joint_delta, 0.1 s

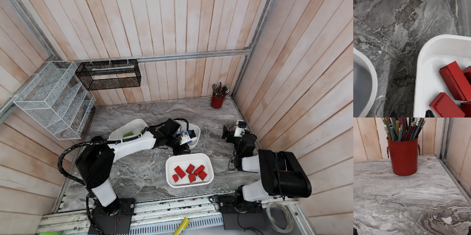R joints -7 87 14 63 -4 2, 371 -338 127, 98 -5 -18, -6 -100 -5, 95. L joints -46 103 69 -21 29 22, 248 -68 109, -1 -69 -72, -97 -16 17, 25. Camera -88 -21 805, 63 1 -78, -1 -100 -3

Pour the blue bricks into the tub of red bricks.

L470536594412335365501
